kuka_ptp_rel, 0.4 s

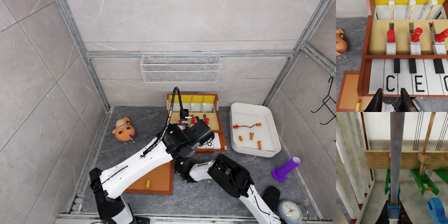R joints 56 142 78 59 53 3, 432 86 79, 100 3 -4, 3 -100 1, 11. L joints -55 92 103 -75 -37 -48, 283 78 308, 70 5 -72, 4 -100 -2, 27. Camera -102 92 877, 67 7 -73, 8 -100 -2

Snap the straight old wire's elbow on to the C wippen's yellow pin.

R: PTP_REL {A1 0.04, A2 0.04, A3 0.12, A4 -0.07, A5 0.04, A6 0.00}
R: GRIP(0.0)
L: GRIP(26.9)
